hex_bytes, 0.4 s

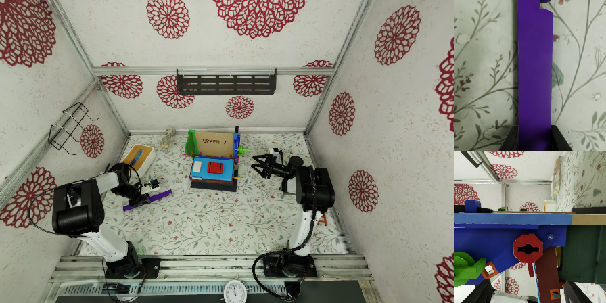R 129 726 539, -92 0 39, 0 100 0, 62. L -392 864 417, 33 94 14, 40 0 -92, 26. Camera 879, 0 77 64, 100 0 0

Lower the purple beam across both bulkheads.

8008008008008008005508667F26E18077FD803FFF
